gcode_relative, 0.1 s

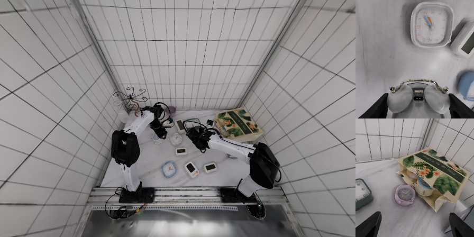R 346 -184 195, 71 -63 -32, -57 -78 26, 93. L 359 178 132, -3 -18 -98, -80 -59 14, 76. Camera -54 60 800, 65 0 -76, 0 -100 0

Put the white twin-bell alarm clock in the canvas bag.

T1 G91 G1 X-6.1 Y11.0 Z2.7 A-1.0 B-0.8 C2.5 S92.6
T2 G91 G1 X6.2 Y-2.3 Z1.8 A-0.6 B0.0 C2.3 S34.4
